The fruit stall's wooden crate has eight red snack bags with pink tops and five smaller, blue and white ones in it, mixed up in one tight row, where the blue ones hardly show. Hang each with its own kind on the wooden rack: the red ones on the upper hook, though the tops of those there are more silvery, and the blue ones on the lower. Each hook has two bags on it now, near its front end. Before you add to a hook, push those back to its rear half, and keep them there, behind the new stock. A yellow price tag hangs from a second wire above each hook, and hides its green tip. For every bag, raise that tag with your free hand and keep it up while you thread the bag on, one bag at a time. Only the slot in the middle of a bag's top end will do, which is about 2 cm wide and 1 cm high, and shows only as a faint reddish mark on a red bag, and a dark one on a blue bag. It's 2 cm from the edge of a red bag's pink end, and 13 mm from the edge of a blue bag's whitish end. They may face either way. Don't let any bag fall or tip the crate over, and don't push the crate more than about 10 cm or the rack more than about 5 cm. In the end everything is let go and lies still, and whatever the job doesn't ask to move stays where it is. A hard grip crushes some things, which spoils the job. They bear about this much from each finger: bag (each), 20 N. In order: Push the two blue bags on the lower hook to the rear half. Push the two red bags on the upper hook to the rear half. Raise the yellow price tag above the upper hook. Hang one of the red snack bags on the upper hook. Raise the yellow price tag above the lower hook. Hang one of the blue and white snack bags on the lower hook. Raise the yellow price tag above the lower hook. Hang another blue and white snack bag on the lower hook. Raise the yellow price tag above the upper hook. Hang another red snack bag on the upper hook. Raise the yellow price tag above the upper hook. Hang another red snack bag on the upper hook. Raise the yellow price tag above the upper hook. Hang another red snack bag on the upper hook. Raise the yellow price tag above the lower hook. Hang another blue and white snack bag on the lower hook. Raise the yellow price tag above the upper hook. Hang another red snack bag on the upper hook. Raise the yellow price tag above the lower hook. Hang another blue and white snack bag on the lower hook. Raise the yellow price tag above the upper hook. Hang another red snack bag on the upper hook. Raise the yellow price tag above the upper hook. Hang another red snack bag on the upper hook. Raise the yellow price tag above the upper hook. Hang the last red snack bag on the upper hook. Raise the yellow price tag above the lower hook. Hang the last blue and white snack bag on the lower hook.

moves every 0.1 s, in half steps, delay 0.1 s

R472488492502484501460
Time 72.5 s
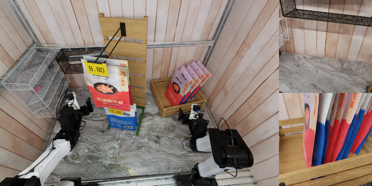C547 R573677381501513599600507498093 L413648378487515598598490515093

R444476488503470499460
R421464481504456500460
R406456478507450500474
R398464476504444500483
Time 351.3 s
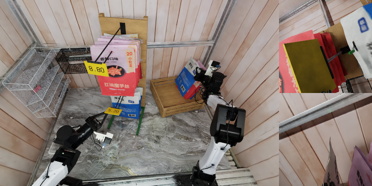C547 R590633432482495598590540518004 L457636349568492573472589536002

R465430437501488498500
R466458433501486498500
R456476425504482498500
R452484420508480495500
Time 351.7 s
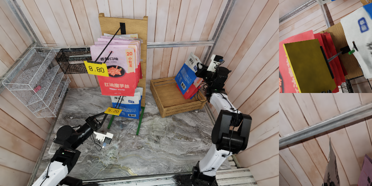C547 R586623426479495598589540521004 L457636349568492573472589536002

R447486410509476493500
R457470428513480494500
R456456425519480492500
R453456418521478492500
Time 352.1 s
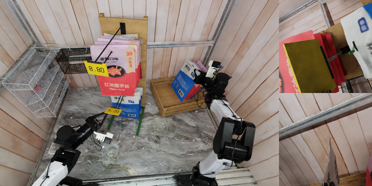C547 R580626416471499596587541527004 L457636349568492573472589536002

R447468405520476491500
R458466426519480492500
R458464426520480491500
R456468422520480491500
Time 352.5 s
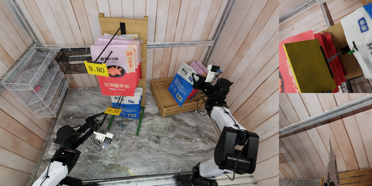C547 R574625406462496592584539537004 L457636349568492573472589536002

R449478406519478492500
R459474424519480492500
R456472425519480492500
R456476422517478491500
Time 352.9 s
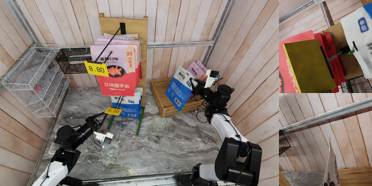C547 R568625395454493589581537545004 L457636349568492573472589536002

R448486408514476492500
R456482425513480494500
R455484427513480494500
R453490423513478494500
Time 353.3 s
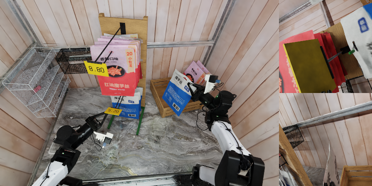C547 R562624385446491584578533554004 L457636349568492573472589536002

R448498411513476494500
R457492428513480494500
R457490428513480494500
R455492424510480495500
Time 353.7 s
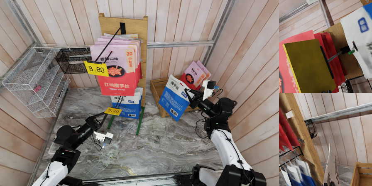C547 R555624374438490578573530562004 L457636349568492573472589536002

R448500411510478495500
R459500429508482495500
R459506431505480496500
R459514431502480497500
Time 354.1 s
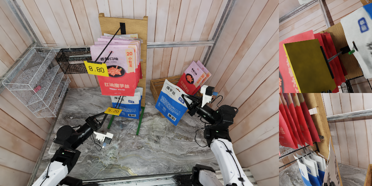C547 R549622363431487571568524570004 L457636349568492573472589536002

R453520418500478496500
R463514433501482498500
R461514437502482497500
R455524438499480497500
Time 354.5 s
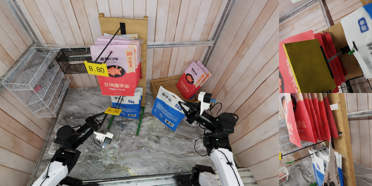C547 R542622353424486564561520577004 L457636349568492573472589536002

R446530430498478496500
R439530431501476494500
R438536440504476493500
R445542455501482494500
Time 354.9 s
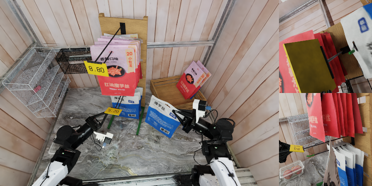C547 R533624341416486552549518585004 L457636349568492573472589536002

R443550475501486494500
R439550485504488493500
R438550491509488493500
R437550504510490495500
